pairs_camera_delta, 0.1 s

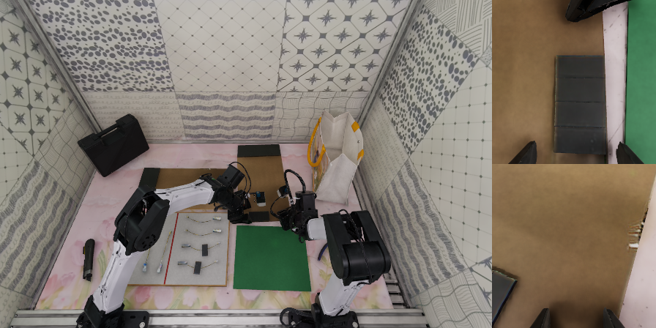R 146 185 987, -28 -1 96, 91 -33 26, 41. L 8 188 976, 54 51 67, 3 78 -63, 62. Camera 896, 0 -63 -77

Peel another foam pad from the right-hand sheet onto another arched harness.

R: position x=+2 y=+13 z=+3 rotation rx=-2.9 ry=+0.7 rz=-0.5 grip=+1 | L: position x=+2 y=+6 z=+2 rotation rx=-1.0 ry=-0.3 rz=+0.4 grip=+1
